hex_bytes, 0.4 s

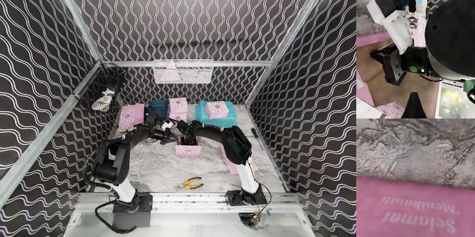R 62 784 376, -7 100 -1, 100 7 7, 0. L -9 647 361, 92 38 -5, 38 -93 -3, 0. Camera 799, 0 78 63, 100 0 0

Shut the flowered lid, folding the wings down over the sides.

800800800800800800FFF8607A1821800800800FFF
